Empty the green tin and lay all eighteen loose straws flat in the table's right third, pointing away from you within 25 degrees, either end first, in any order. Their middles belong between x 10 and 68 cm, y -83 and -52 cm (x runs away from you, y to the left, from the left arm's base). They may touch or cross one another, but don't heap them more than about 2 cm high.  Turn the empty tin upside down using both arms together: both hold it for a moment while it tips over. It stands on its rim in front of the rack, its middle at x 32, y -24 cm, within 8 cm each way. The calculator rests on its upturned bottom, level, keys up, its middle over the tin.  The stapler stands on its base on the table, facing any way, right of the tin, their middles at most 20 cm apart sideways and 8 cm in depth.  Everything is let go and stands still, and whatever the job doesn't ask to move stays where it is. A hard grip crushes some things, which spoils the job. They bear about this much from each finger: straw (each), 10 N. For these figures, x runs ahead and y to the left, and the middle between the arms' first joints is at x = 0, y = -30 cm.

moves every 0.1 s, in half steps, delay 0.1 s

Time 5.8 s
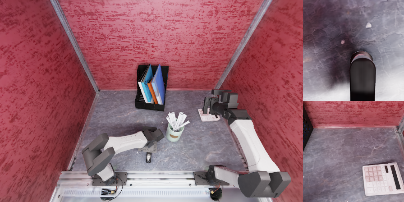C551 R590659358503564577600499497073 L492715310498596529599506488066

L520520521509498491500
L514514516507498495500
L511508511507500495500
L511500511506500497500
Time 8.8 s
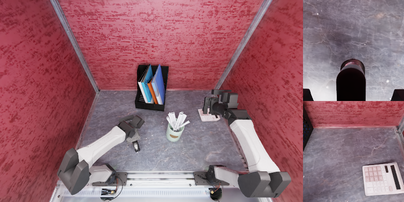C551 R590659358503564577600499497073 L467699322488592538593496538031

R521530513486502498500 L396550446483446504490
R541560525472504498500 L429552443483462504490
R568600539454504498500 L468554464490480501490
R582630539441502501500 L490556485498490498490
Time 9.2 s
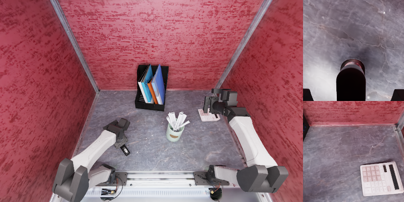C551 R594663362505568573600498495073 L449707314475594524578505562031

R583640529439498506494 L501546504505494495490
R580638522442494511494 L508536515509496495490
R567616515452492514500 L508524519509496493490
R555598511462490515500 L508520515509496495490
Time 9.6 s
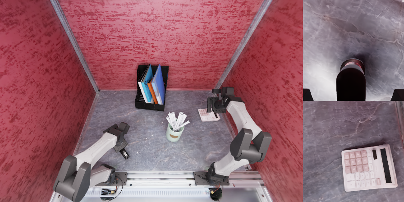C551 R611688370505588547600499492066 L448714313475594522577506564031

R530566502474490515500 L505518509507496495490
R514544498482490512500 L503518504504498497490
R501522492489492509500 L504518502
R497510494491494505500 L504520502
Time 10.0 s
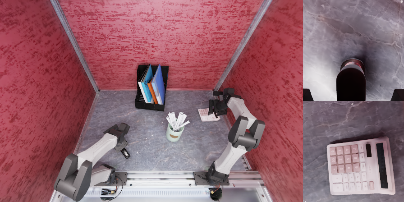C551 R616696371499592538600503494066 L448717314475594524577504564031

R495508491493496505500 L504514502
R497510492493498505500 L502508502
R497514490493498505500 L504504502
R497514490492498503500 L502504500
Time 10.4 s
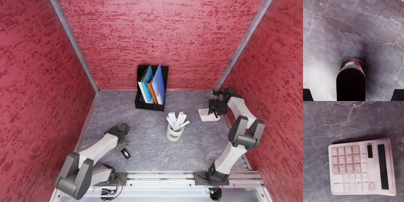C551 R616696371499592538600504495066 L448718314475594524577504564031

R499512492494498503500 L502504500
R499508494 L502504498
hold
hold
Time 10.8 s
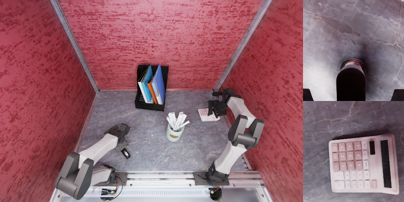C551 R616697370497594535600505496066 L448718314475594524577504564031

hold
hold
hold
hold
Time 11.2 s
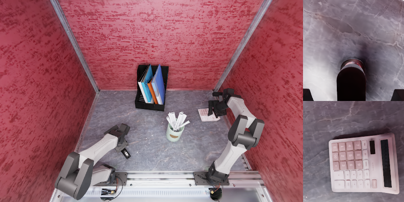C551 R615697370496594535600505496066 L448718314476594524576503565031

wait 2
R496482534509500495500 L500498500500500500528
R491466567517498492500 L500496500498500500528
R489462618530490488500 L500492500498500500527
R485470647535484482500 L500488500498500500507
R489502664541474481500 L498468498496500501500
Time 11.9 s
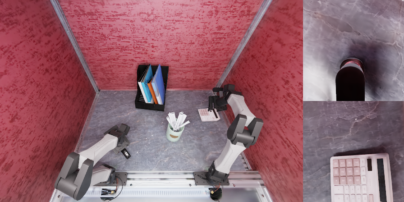C551 R616691384499588547600501500066 L449718314476594525576502565060

R499526667543466479500 L496446498492500503500
R522566624539476493500 L496420498491500505500
R537590587537484511500 L495408495491500505500
R527592556527492513500 L492408487498502504500
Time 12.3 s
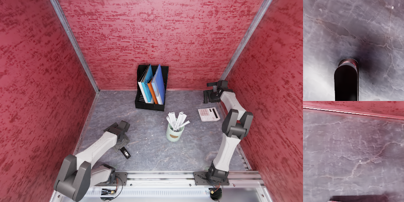C551 R615699404494579562599497513066 L450709317477594525576501565058

R523590539519496508500 L490412481504506502500
R506578529514496502500 L495432479511526505500
R489566521510494501500 L500446484519544508500
R483546508508494501500 L503460492524560515500
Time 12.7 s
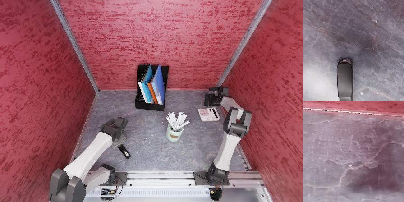C551 R621711407492575566599500512066 L450697317481592534579494561058

R486534496506496499500 L502468498527566522500
R488528484 L501476506529568528500
R489518476 L500478514532568530500
R491510459500498500500 L501476522534568533500
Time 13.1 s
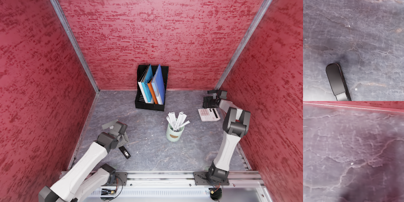C551 R621716407492572569599498514066 L453691316492583555596491528058

R491512440494500501500 L502474529538566535500
R489512426490500503500 L503478541537564539505
R492510418490502503500 L504484551539562543505
R498510403488504502500 L517496569537564543505
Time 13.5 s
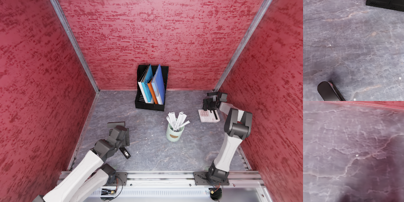C551 R619716401491572568599497516066 L454689319502572569600499499060

R500512391486504502500 L536504581539566541500
R501514385484504502500 L561510592540570535500
R501516383484502500500 L579510595541574529500
R505518382484508500500 L589508590543576524500
